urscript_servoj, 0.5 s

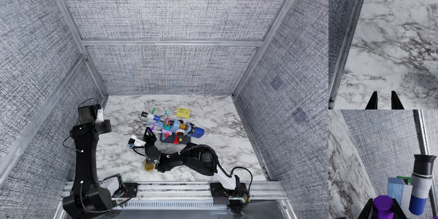R joints 73 132 74 65 63 -78, 293 155 161, 98 18 7, -1 -31 95, 24. L joints 19 64 66 -57 5 5, 274 382 234, 59 10 -80, 19 -98 2, 19. Camera -132 55 878, 63 0 -78, 0 -100 0
servoj([1.2736, 2.3011, 1.2845, 1.1293, 1.0986, -1.3531]) # right
rq_move(192) # right
servoj([0.3288, 1.1086, 1.1539, -0.9863, 0.0870, 0.0905]) # left
rq_move(205) # left

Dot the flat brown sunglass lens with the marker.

servoj([1.2609, 2.2813, 1.2820, 1.1759, 1.0900, -1.3266]) # right
rq_move(232) # right
servoj([0.3265, 1.1198, 1.1387, -0.9587, 0.0686, 0.0917]) # left
rq_move(204) # left
